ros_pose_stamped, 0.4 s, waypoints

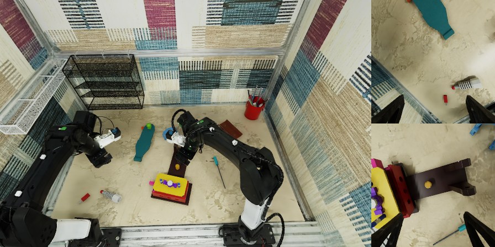R 302 -63 142, 10 29 -95, 87 -48 -5, 92. L 282 283 208, 29 0 -96, -74 -63 -23, 88. Camera -122 -65 881, 63 0 -77, -3 -100 -2
right_pose: {position: {x: 0.3016, y: -0.0626, z: 0.1422}, orientation: {x: -0.853, y: -0.499, z: -0.118, w: 0.100}}
right_gripper: {position: 0.0918}
left_pose: {position: {x: 0.2822, y: 0.2832, z: 0.2080}, orientation: {x: -0.893, y: 0.426, z: -0.132, w: 0.065}}
left_gripper: {position: 0.0876}

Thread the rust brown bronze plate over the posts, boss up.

right_pose: {position: {x: 0.4236, y: -0.1621, z: 0.1293}, orientation: {x: -0.874, y: -0.350, z: -0.299, w: 0.156}}
right_gripper: {position: 0.0926}
left_pose: {position: {x: 0.2822, y: 0.2832, z: 0.2079}, orientation: {x: -0.893, y: 0.426, z: -0.132, w: 0.065}}
left_gripper: {position: 0.0867}
